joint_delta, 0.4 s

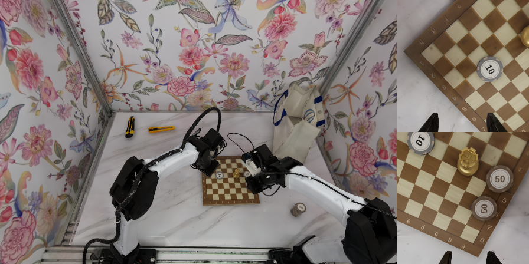R joints 28 81 54 -47 0 2, 254 -161 101, 26 14 -96, 46 -89 -1, 36. L joints -41 112 87 -48 -1 -3, 331 19 93, 23 -19 -96, -62 -78 1, 49. Camera -123 54 888, 64 1 -77, 1 -100 0

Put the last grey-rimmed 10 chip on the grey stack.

R505446463476507503499 L469590587485513525499
